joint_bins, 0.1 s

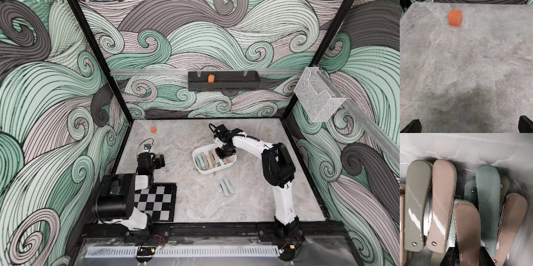R joints 31 123 95 -52 0 6, 388 -73 47, 16 9 -98, 42 -91 -1, 23. L joints 4 89 24 34 -3 -3, 379 332 63, 85 9 -52, 11 -99 1, 93. Camera -125 58 876, 64 0 -76, -1 -100 -1

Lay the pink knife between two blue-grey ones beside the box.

128 118 121 125 128 128 0 128 128 128 128 128 128 255
